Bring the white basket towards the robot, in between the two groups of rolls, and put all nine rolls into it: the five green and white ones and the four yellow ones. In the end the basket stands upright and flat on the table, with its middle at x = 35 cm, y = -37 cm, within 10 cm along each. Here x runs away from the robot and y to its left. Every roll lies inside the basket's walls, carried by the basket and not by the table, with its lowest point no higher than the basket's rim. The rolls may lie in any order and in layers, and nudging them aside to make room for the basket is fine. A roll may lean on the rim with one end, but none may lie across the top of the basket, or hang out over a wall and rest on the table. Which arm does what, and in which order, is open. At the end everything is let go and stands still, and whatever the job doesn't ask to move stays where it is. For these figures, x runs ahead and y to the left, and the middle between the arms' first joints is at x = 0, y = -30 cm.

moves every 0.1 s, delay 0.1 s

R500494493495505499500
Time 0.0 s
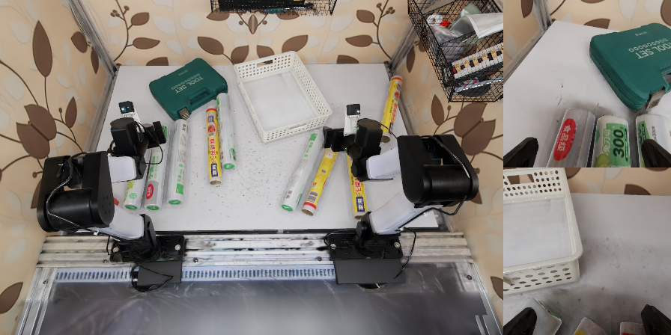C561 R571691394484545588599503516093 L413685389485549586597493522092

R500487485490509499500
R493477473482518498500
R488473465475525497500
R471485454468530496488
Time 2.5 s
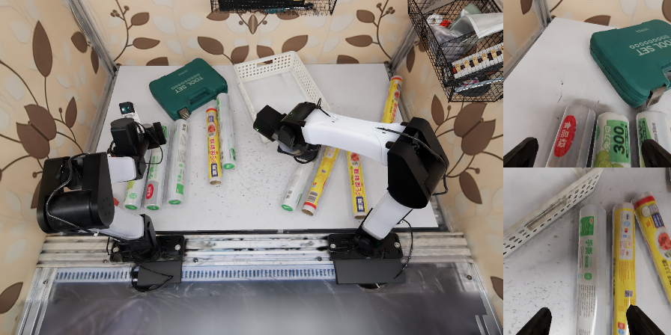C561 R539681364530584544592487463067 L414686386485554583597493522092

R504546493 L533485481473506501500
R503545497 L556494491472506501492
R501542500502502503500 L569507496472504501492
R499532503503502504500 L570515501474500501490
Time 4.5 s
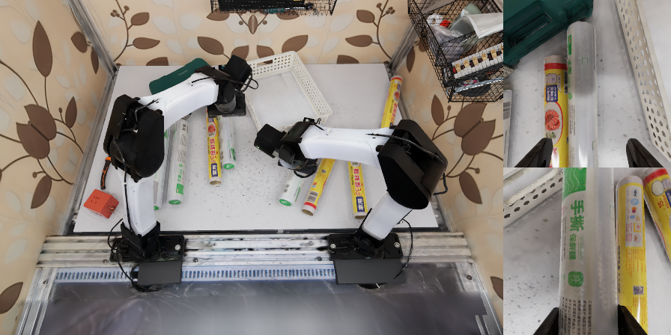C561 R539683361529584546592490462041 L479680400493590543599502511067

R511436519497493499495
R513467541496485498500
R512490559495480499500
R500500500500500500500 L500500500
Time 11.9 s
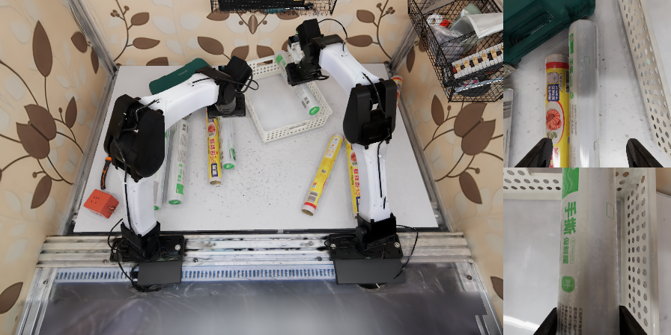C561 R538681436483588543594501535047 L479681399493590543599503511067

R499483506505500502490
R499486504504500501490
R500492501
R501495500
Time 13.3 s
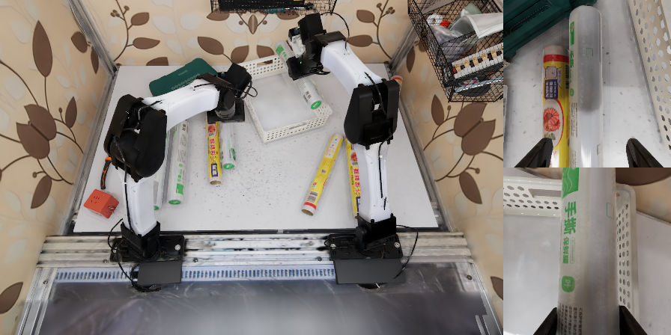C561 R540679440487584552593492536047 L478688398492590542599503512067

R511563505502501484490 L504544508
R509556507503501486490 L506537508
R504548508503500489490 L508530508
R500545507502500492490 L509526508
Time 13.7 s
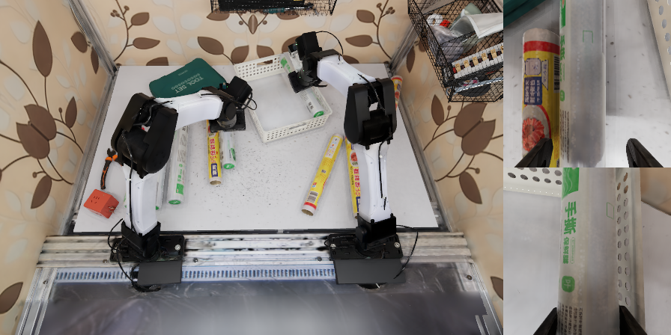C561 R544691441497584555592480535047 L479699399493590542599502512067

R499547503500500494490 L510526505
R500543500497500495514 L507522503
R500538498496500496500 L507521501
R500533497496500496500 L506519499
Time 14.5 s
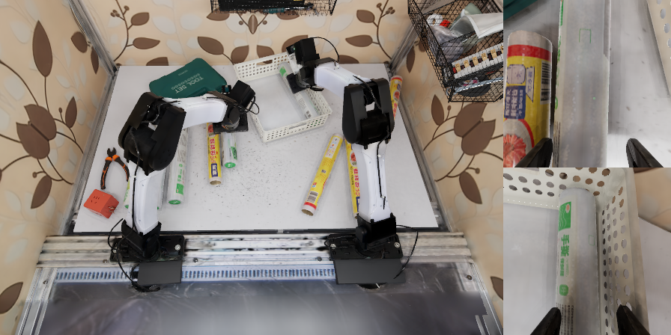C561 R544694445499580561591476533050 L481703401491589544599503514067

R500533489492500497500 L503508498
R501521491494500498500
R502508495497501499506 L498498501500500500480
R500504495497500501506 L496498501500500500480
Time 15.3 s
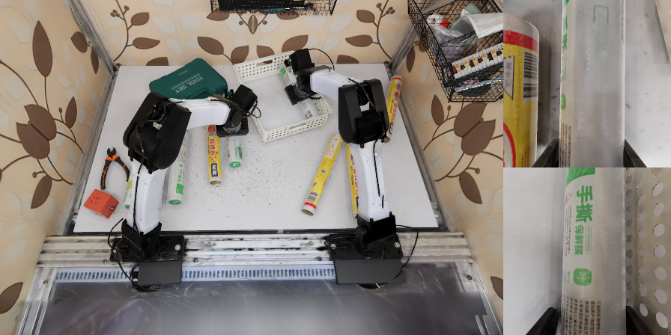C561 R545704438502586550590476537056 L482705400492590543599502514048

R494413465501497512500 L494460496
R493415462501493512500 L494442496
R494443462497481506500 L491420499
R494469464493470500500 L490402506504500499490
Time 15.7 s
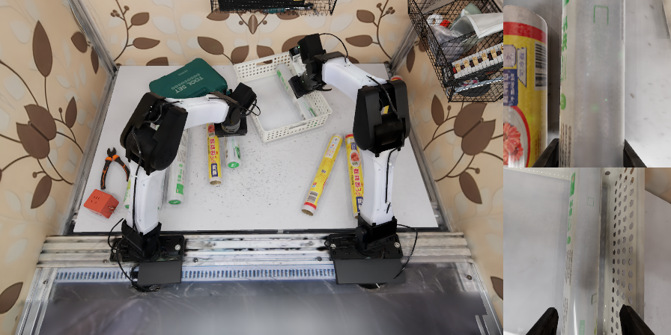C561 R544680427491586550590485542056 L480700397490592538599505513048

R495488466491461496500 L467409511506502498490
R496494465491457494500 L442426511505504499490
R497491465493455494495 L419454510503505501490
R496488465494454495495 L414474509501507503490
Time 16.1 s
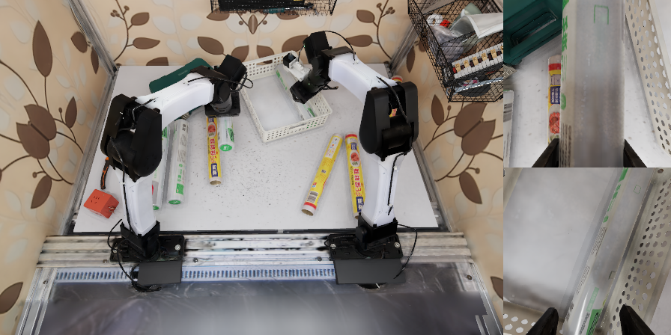C561 R542683417481593533567488574054 L469679402494590542599500513048

R494485465494452495495 L434485506501509503490
R494483466495452496500 L456484507503511501490
R495484468495452496500 L480478508506510500490
R496491465493452496500 L495473508508508499490
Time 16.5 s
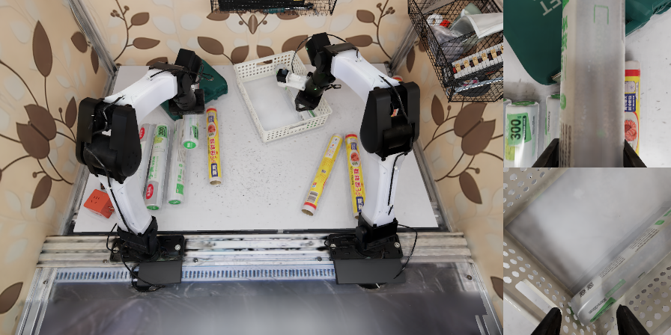C561 R541681408476596516527491596050 L449682401493593535600504509048

R496497463491453495495 L500471508509505499490
R497500462490454495495 L500471508509503498490
R497498466491460496500 L499472508509502499490
R495496470492465497500 L498472508509501499490
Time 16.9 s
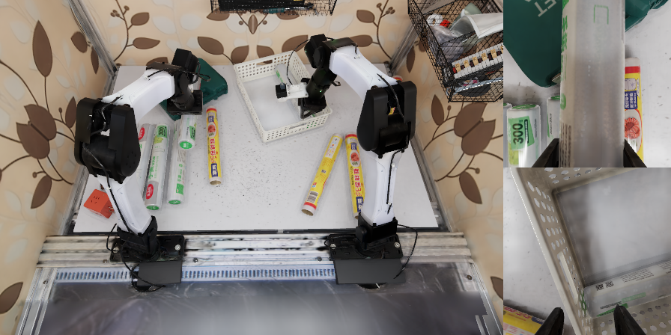C561 R541683400480598499485498599046 L450681401495593536600503505048

R496493479495476499500 L499474508509501499490
R498492486497486500500 L499482507507500499490
R500492491498493501500 L499491506504500500490
R500492494499496501500 L499498504
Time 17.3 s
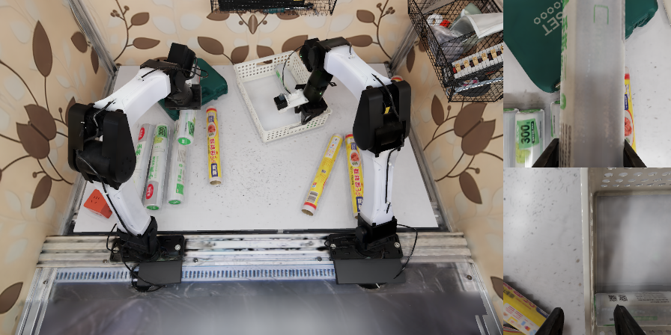C561 R540683396483598492467502594046 L450675402497590543600502504048

R500492495499497501500 L498501502
R500492495 L498501502
R500492496 L498501502
R499493498 L499501502
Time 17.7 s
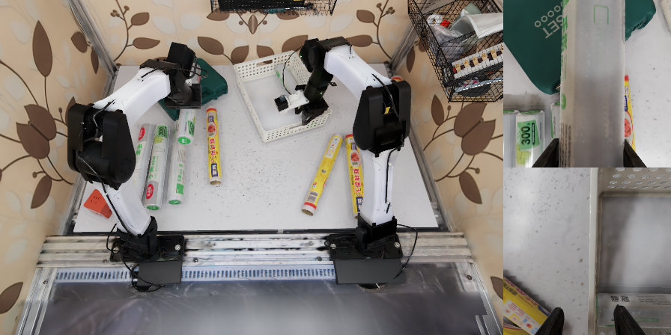C561 R541683395483598490465503594046 L450675402497590543600502504048

R499494499 L499501502
R499496500
R499497500
R499497500
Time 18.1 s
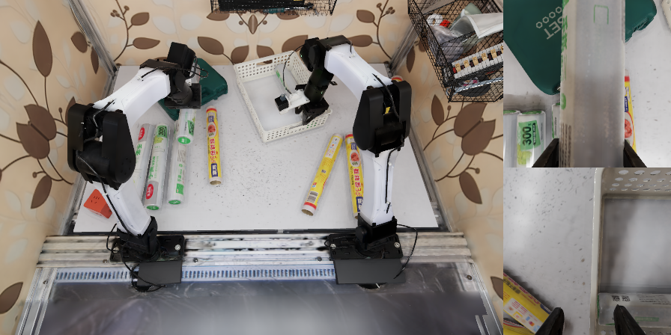C561 R540682394483598490464503593046 L450674403496590544600502504048

R499497500
R500498501 L500502500
R500498501 L500503500
R500498501 L500503500
R500498501 L500502500
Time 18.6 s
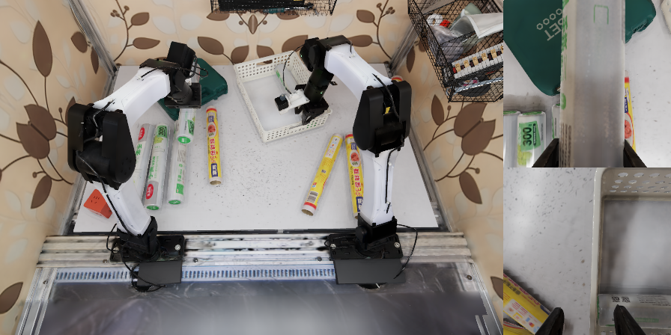C561 R540682394483598490464503593046 L450675403496590544600502504048

R500498501
R500498501
R500498501
hold
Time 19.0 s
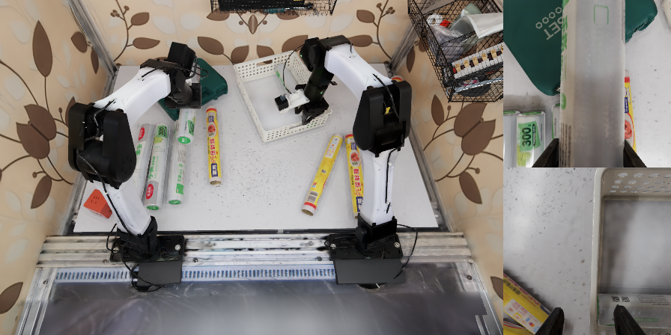C561 R540682394482598490464503593046 L450675403496590543600502504048

hold
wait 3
R498508502
R495515504500501500500
R495524504
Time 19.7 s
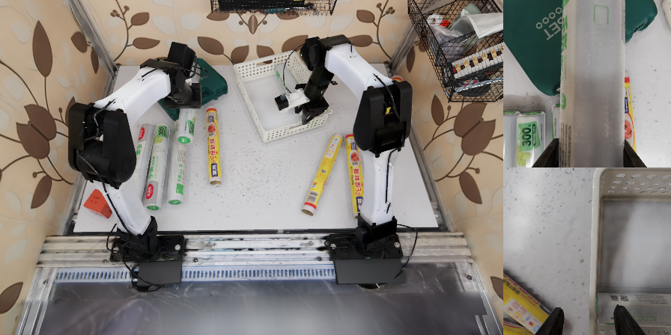C561 R540681395482598492464501593046 L450675403496590543600502504048

R495533501
R496535499
R496533500
R496525501
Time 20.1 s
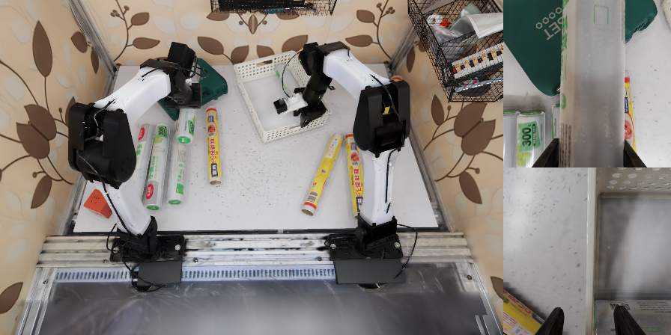C561 R540687395482598492465501594046 L450675403496590543600502504048

R497521500
R497518498497501499460
R498518496496501499460
R498517495496500499476
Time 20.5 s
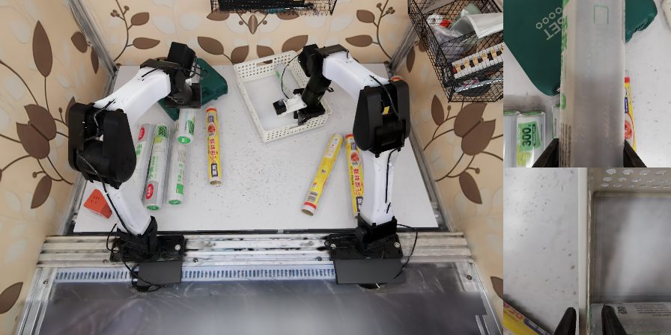C561 R539688396481598494466499594006 L450675403496590543600502504048

R498517496496500499495
R498517496496500499495
R498516496496500499495
R494516489496503499495
R490516482496506499495
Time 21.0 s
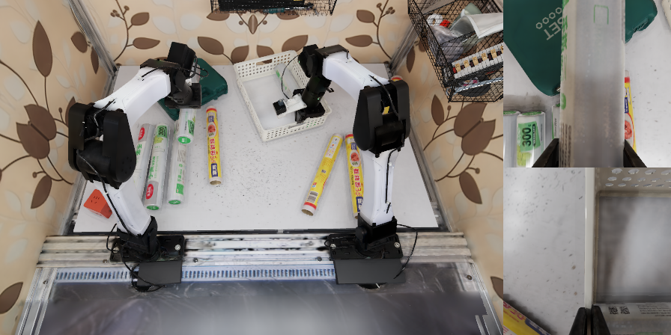C561 R539688396481598494466499594006 L450675403496590543600502504048

R481516466496510499495
R473516453495513499495
R467516441493514499495
R465515435492515498495
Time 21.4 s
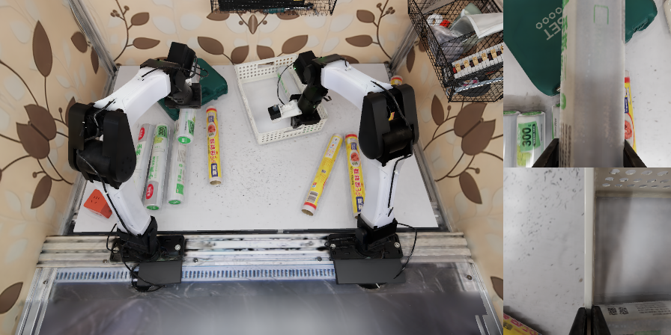C561 R532688387479598501475494597006 L450675403496590543600502504048

R466516433491516498495
R467516431490517498495
R472516435490518498495
R475516439490518497495
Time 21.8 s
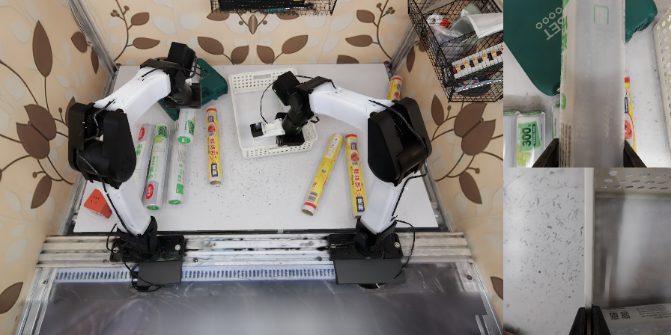C561 R520688370477597504487493599006 L450675403496590543600502504048

R484516450490516496495
R491516459490513496495
R501516471490510496495
R506516478490507495495
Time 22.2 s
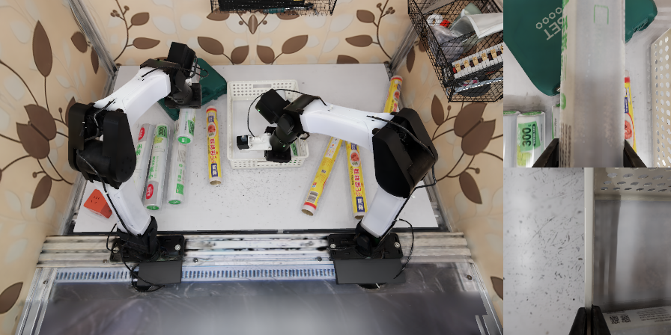C561 R513688360476597506497493600006 L450675403496590543600502504048

R508516481490505495495
R509516482490505495495
R509516482490504495531
R509516482490504495531
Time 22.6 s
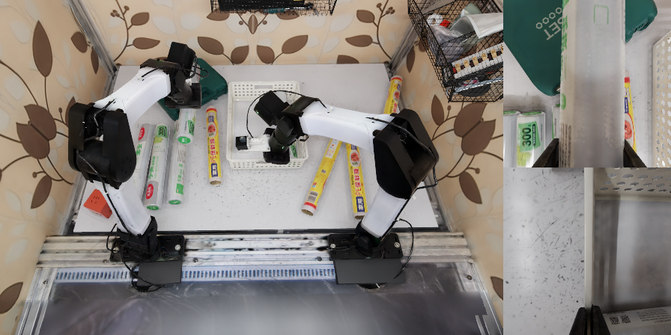C561 R513689359476597505499494600014 L450675403496590543600502504048

R509515484491503495522
R504505494497501498500
R502500498
R501500498
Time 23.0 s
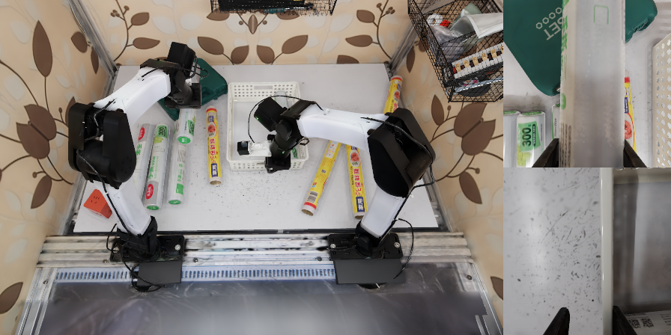C561 R515692356480598499502502600036 L450675403496590543600502504048

hold
R502485499
R503470499
R510461500502509501500
R514455505506520503500
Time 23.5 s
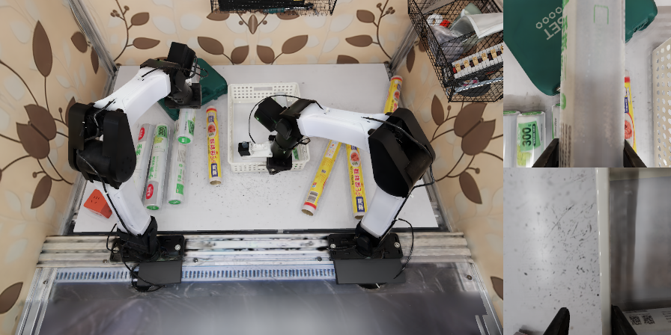C561 R517690354483598496503505600036 L450675403496590543600503504048

R521462508509532505505
R527472511510541505505
R532486513510546504506
R533491517512549504500
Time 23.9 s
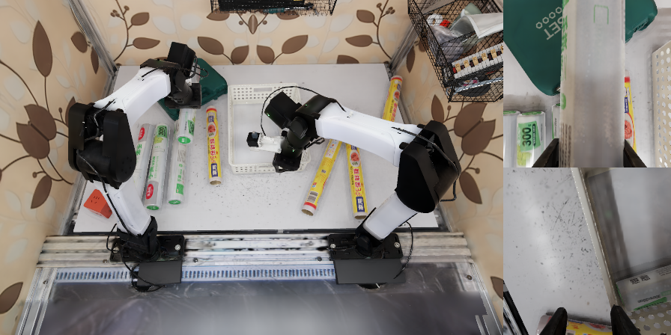C561 R525682350481598504533503594042 L450675403496590543600503504048

R531490522515551505505
R530487525517552506500
R530485528518553506505 L512500498
R531485528518553506500 L525501496
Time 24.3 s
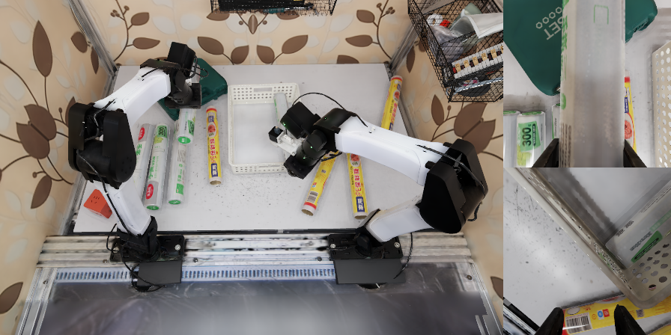C561 R535683349487598517572498569047 L450675403496590543600502504048

R532486527518553505505 L548502492
R533486526518553505500 L568504489
R534486525518553505505 L579508487
R536485524518553505500 L578510486498498500490
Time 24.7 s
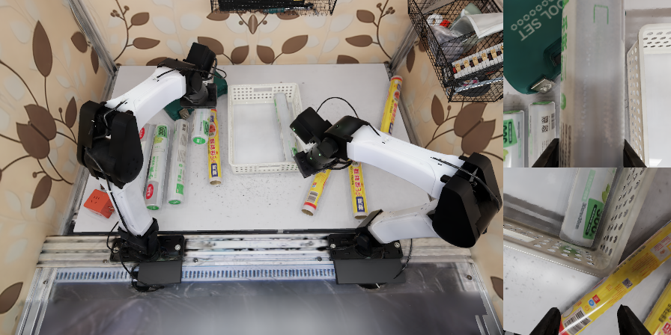C561 R544683351497596529596495528053 L469674401498589545600502501048

R538485521518553504505 L571510486498495501490
R540486519517553503500 L566509486498494502490
R535487518516546502500 L552508487499494503490
R531487517515539501500 L539509488499495503490
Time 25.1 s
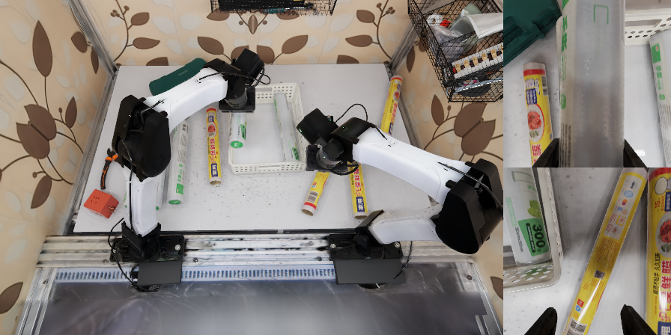C561 R554682353510593534598496481057 L495674399501589545600499500048

R522487516514526500500 L515509490498495504490
R515488515512517500500 L501509494498495505490
R510488515511510499500 L493508497499496505490
R508488515510507499500 L493507498499497504490
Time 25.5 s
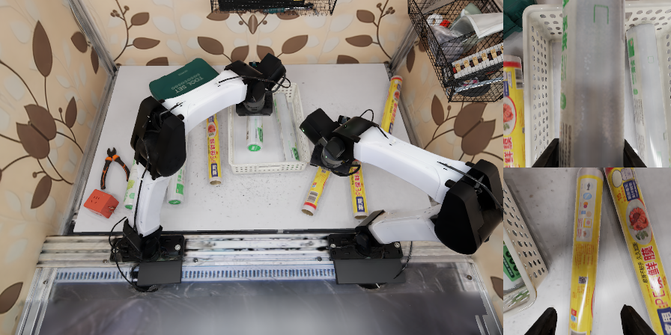C561 R557682353516592535593498463057 L501675397499590544600500502048

R508488515510505498500 L495507498499498504490
R507488515510504498500 L496507498499499504490
R505489514509503499500 L496507499499499503490
R503491511507502499500 L498505499
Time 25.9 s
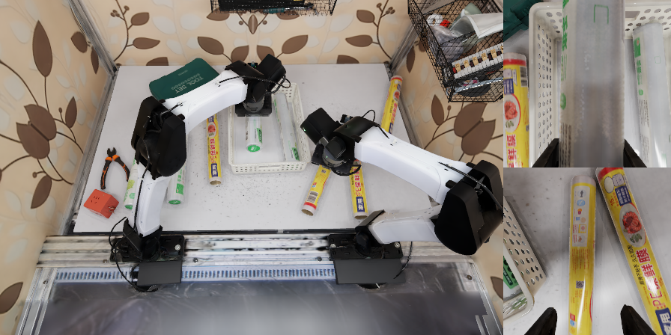C561 R559681355518591538591499460057 L500676397496590543600502504048

R501494508505501500500 L499503499
R499496505
R498497503
R498498502
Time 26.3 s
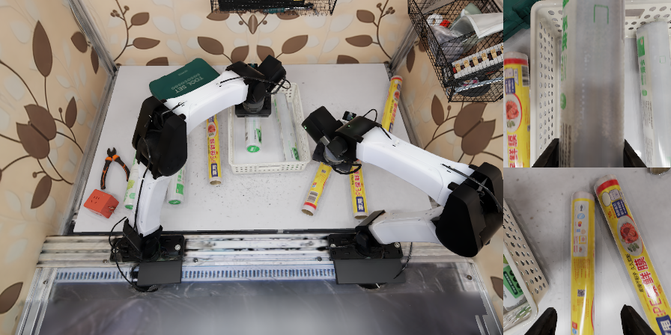C561 R559679357519589542591500458057 L499676397496590543600503504048

hold
hold
hold
hold
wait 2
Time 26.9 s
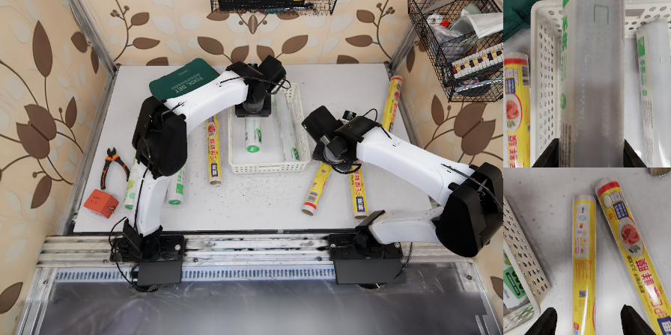C561 R559679357519589542591501458057 L499677397496590543600503504048

hold
hold
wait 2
L492505500501499505490
L482511500500498511490
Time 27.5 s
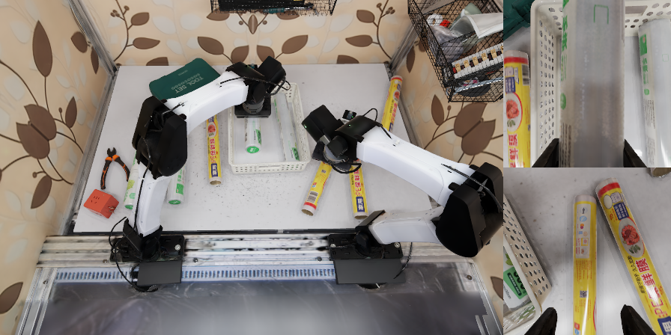C561 R559679357519589543591501458057 L499677396495590543600504505048

R499515500 L479525500500498514490
R498529501 L480537500500498516490
R499546501 L484548499500499516490
R499557500 L488552501500500516490
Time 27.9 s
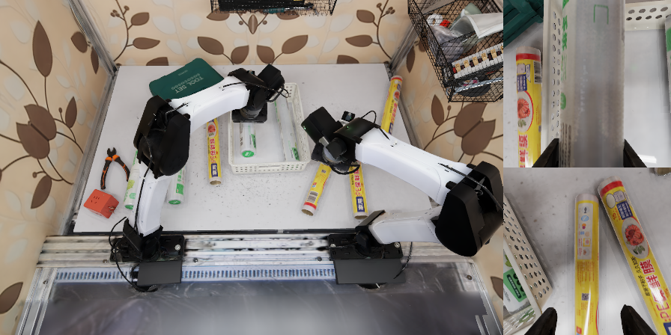C561 R559685357519589542591500458057 L493686396482589541598517507048

R497554502 L493543503501500512490
R495549505502498502500 L497533504502501509490
R495540506503498503500 L498523503503501506490
R495534505503498503500 L498519502503501504490
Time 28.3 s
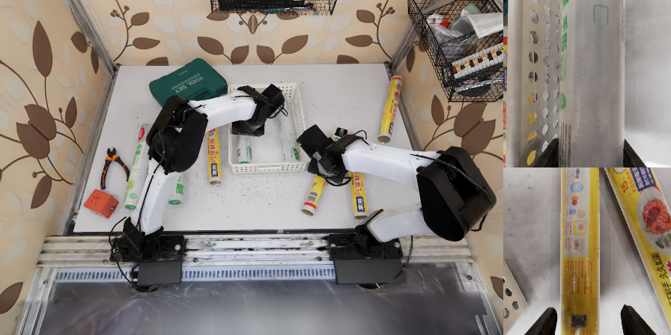C561 R560701357520589540591498458057 L490700396473588540596526507048

R495521504503499502500 L498512502502501503514
R497514501 L499507501501501503500
R502514495 L499504501501501503500
R505514492496499498500 L498505497499501503489
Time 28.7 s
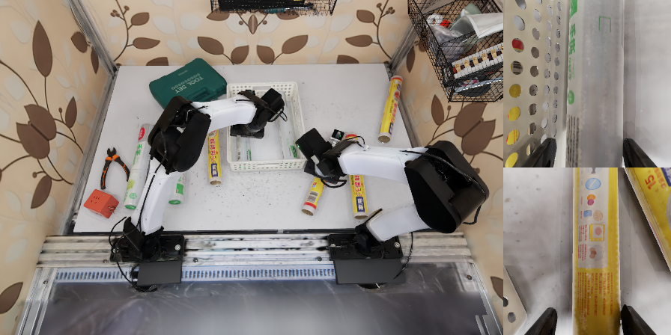C561 R557703360517588545591504458057 L490701397473586543596526509060

R505513491496499498500 L498506496498501503489
R505513490496499497500 L498507494497502504494
R505513490496499497500 L498507494497502503500
R506513489495499497500 L498507494497501503500
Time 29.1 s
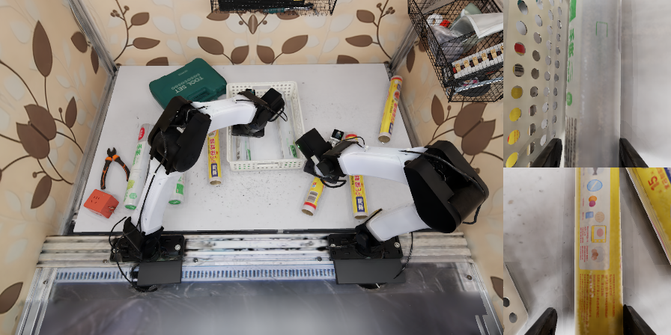C561 R557703361516587546591505458057 L491701397473585544596526508050

R506513489495499497500 L497506495497501503500
R506513489495499497482 L497505496498500502507
R505513490495499497482 L498502498499500501506
R506513489495499496478 L501489494500500499500
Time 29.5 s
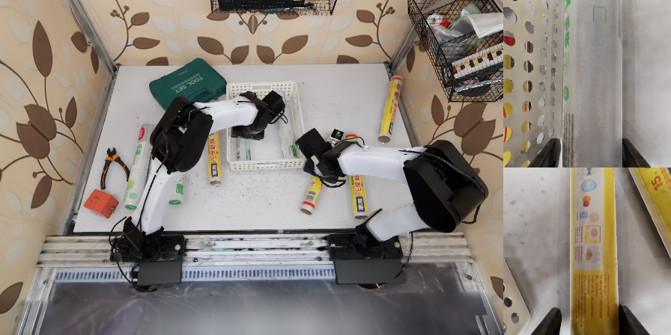C561 R557704361516588545591505458041 L490703396471586542596529507056

R504509491496499497488 L504478489500500497500
R503495492497499498490 L508457480500500495500
R503484491497499498490 L512437473501499492500
R503466491497500498490 L511420470502498488500
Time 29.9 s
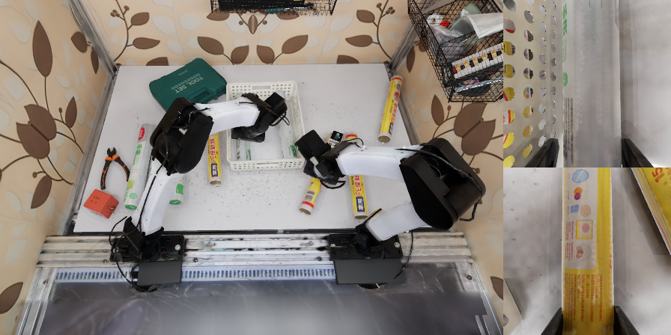C561 R558704359518589543591502458039 L491698391471586541595530504056

R501449493 L509413469503498485500
R498432497 L481431479502496483500
R499425495 L456452487501494482500
R489438507497494497490 L436482498500493484500
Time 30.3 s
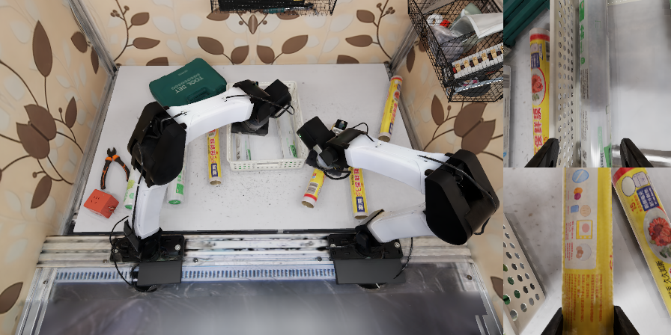C561 R556685361516588545591505459039 L489677382481588543598518506056

R478453519496488496490 L431501511500494485500
R464480533495482495490 L451506517502497486500
R455498542495478496490 L470503518504501486500
R449505549497475497490 L493494516506503487500
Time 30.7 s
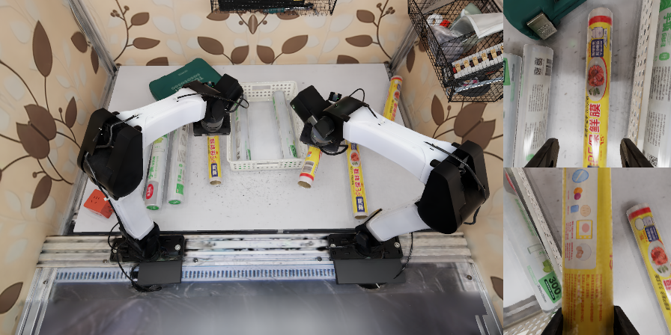C561 R547675371514589544595500469039 L464682383482591537598513516056

R443503555500474500490 L506488512507504489500
R441498560503475502490 L511484510507503491500
R441496560504475503490 L509485508506502492500
R452495550503479503490 L507486506505501493500
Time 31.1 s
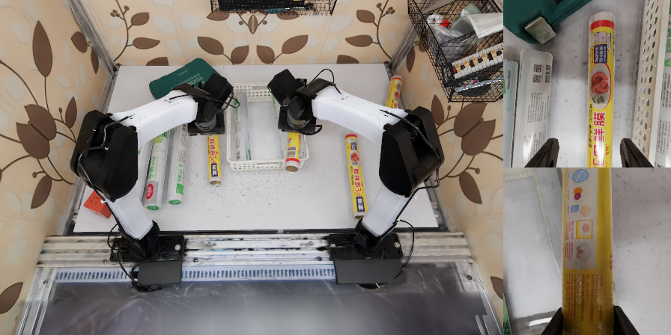C561 R530678388505590543600499492039 L464683384486591539599509513056

R461495539503482502490 L506486505505501493500
R476494522502488502490 L504488504504501495500
R486493511502492502490 L502493503503500497500
R493493505502496502490 L500499502
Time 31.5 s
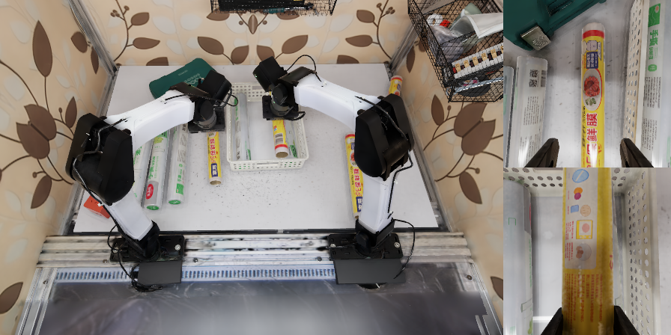C561 R521679396498590544600499505039 L466679385492590543599503512056

R494493505502497502490 L499502501
R495493505502498502490 L499502500
R495493505502498502490
R496494505
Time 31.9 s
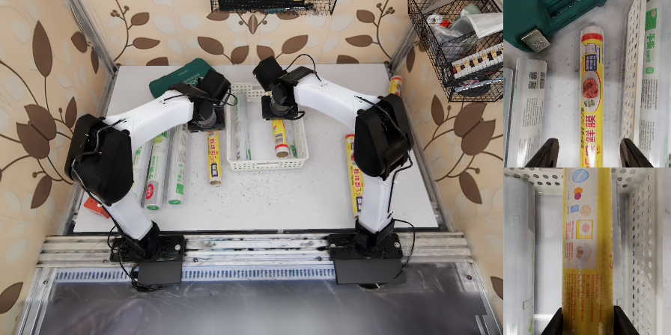C561 R520679397497590544600500508039 L466679386492590544599503512056

R497495504
R498497502
R499499501
hold
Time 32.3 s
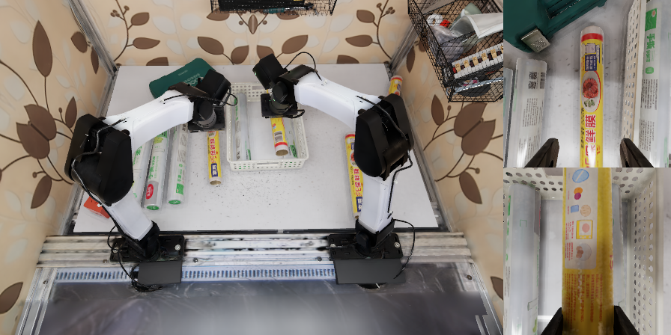C561 R519678397496589545600501508039 L466679386492590544599503512056

hold
hold
hold
R498506507500502500490 L497513500500500496500
R495512515500504500490 L495525500500499491500
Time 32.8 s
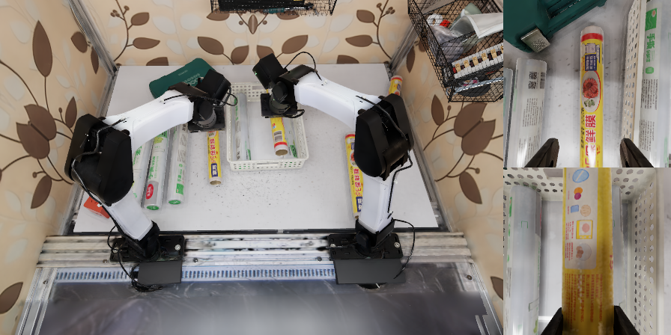C561 R519678398495589545600501508039 L466680386492590544599502513056

R495527514500504500490 L495538500500499488500
R498540509500503500490 L501537504503499485500
R502548502500503499490 L511531509506501487500
R503552500 L517529513507502490500
